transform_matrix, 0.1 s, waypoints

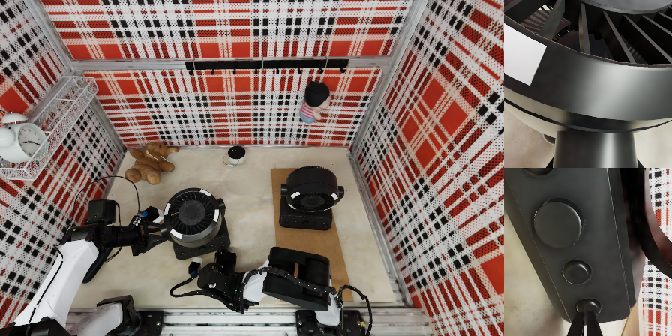R 220 36 46, 87 24 -43, 47 -12 87, 4. L 228 216 163, 35 -68 -64, -89 -46 0, 35. Camera -109 -80 902, 63 1 -77, 0 -100 -1
right matrix: -0.162 0.470 0.868 0.220 0.962 -0.121 0.245 0.036 0.220 0.875 -0.432 0.046; gripper: 0.004
left matrix: 0.300 -0.886 0.353 0.228 -0.568 -0.463 -0.680 0.216 0.766 0.004 -0.643 0.163; gripper: 0.035

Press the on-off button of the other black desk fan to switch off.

right matrix: -0.157 0.462 0.873 0.220 0.965 -0.117 0.236 0.034 0.212 0.879 -0.427 0.045; gripper: 0.003
left matrix: 0.311 -0.885 0.348 0.227 -0.574 -0.466 -0.673 0.217 0.757 0.009 -0.653 0.160; gripper: 0.000
